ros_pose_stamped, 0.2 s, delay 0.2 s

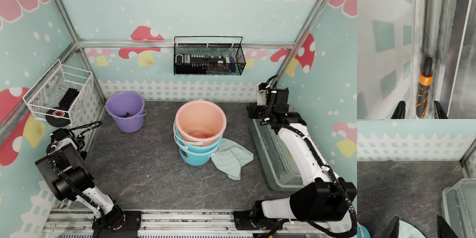R 415 -304 291, 81 -1 -58, 0 -100 1, 42. L 253 569 44, 12 37 -92, 4 -93 -37, 27. Camera -128 59 848, 64 -2 -77, 0 -100 2
right_pose: {position: {x: 0.4151, y: -0.3041, z: 0.2912}, orientation: {x: 0.889, y: 0.000, z: 0.457, w: 0.004}}
right_gripper: {position: 0.0422}
left_pose: {position: {x: 0.2525, y: 0.5688, z: 0.0442}, orientation: {x: -0.980, y: -0.007, z: -0.063, w: 0.188}}
left_gripper: {position: 0.0269}

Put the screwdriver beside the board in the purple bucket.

right_gripper: {position: 0.0420}
left_pose: {position: {x: 0.2440, y: 0.5644, z: 0.0339}, orientation: {x: -0.984, y: -0.006, z: -0.044, w: 0.170}}
left_gripper: {position: 0.0260}
